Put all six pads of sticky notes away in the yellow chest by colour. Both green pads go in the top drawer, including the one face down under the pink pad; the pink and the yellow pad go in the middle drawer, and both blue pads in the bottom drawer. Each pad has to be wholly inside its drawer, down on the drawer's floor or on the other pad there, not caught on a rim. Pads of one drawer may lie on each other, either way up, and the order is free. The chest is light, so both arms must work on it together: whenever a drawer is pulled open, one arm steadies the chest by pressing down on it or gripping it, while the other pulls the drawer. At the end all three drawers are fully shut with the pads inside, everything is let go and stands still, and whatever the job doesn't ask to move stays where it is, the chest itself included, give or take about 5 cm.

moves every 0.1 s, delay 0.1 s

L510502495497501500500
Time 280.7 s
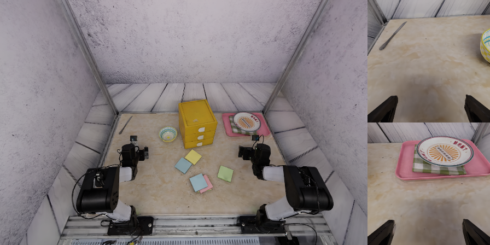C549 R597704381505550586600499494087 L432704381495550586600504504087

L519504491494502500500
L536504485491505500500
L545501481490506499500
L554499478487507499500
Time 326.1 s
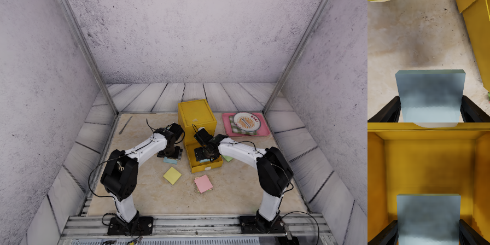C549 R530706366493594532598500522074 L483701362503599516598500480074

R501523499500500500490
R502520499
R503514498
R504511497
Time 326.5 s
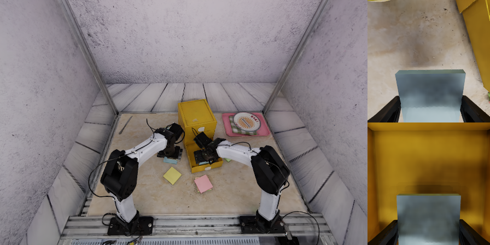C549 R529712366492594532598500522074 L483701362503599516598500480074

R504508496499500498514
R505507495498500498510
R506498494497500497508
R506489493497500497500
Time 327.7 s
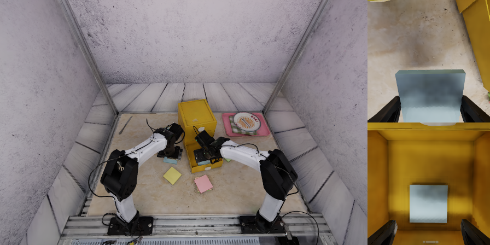C549 R530703364491592538597500523083 L483701362503599516598500480074

R502476479526501506481 L500501499
R502475483528502507481 L499501499
R503477486528504508488 L503495489498500501490
R504479485529504509500 L507489480496501502490
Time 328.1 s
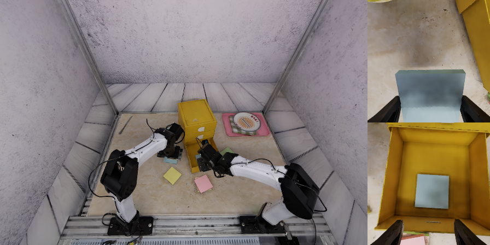C549 R530699354485581556596499528065 L483701362503599516598500480074

R507482486528504509500 L518478469495503502490
R509484487527505510500 L525470462495505502490
R511488490525505510500 L530468466495508502490
R513493491523505510500 L531471471495511502490
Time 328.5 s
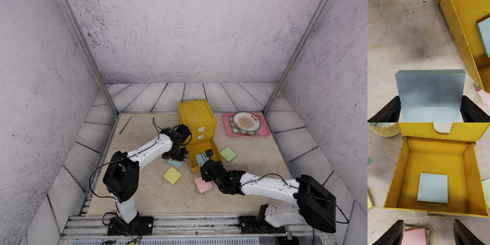C549 R532698347480566572595497530063 L492695355503599513596500473074

R516500495519506509500 L533479485496514502490
R517504497516505509500 L536493495495517503490
R518508502512505507500 L540510508495522505490
R518513504509505506500 L542518518496526504490
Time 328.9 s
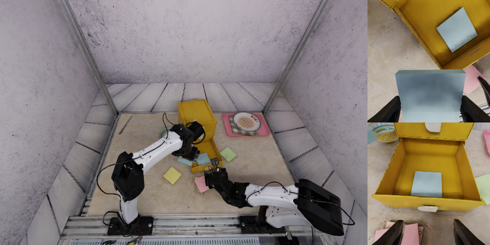C549 R537703343478555581596497527063 L506687354507599514591499458074

R517515506506505504500 L540524527498527503490
R519518508503505503500 L537527531499527502490
R517514507502504502500 L530531530499524501490
R513511506501503502500 L525535527499521500490
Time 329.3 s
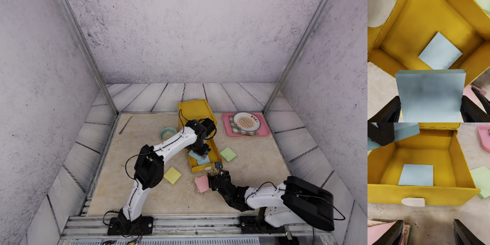C549 R543710344482553583597497524063 L521694365509599513578501437074

R506505502 L515537519499515500490
R503501500 L509537516499510499490
R502499498 L504533510500506499490
R504500498 L501532505499503499490
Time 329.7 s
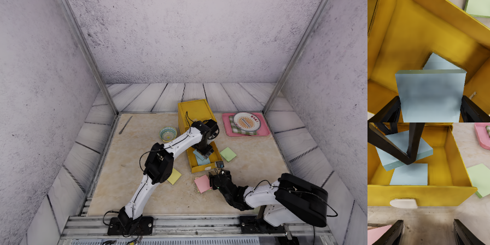C549 R544712346482552583598498522063 L527704371511599512568501427074

R504501497 L498532500
R504501497 L497530499
R504501498 L497523499
R502499499 L497516499497500501490
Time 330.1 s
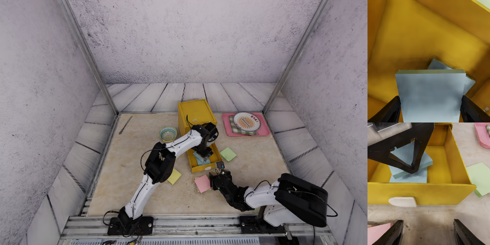C549 R545713345482552583597498522063 L527711371511599512567501426074

R500498500 L497511499
R500497501 L497510499
R500498501 L497508499497500500514
L497506499498500500510
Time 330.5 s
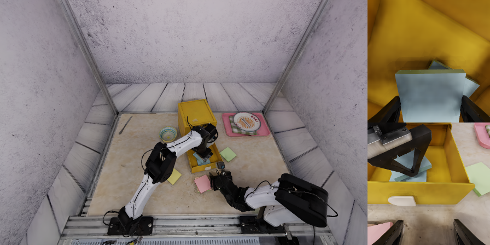C549 R545713345482552584597498522063 L527713371511599511567501426074

L497505499498500500508
L497505499
L498505498
L498505498
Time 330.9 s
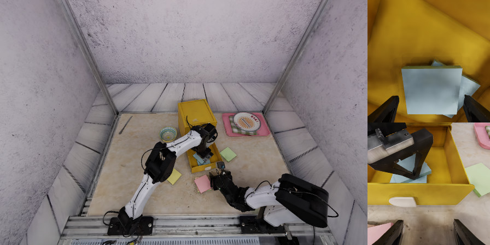C549 R545712345482552584598499522063 L527713371511599511567500426083

L498505498
L499504498
L499502498
hold
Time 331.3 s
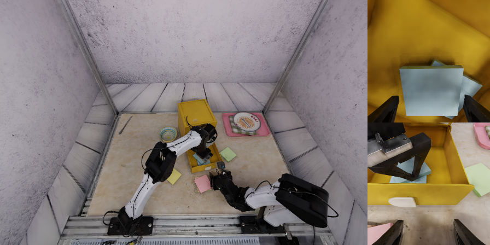C549 R545712345482552584598499522063 L527714371511599510567500426083

hold
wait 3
L499489499
L498480498499500501500
L498471498
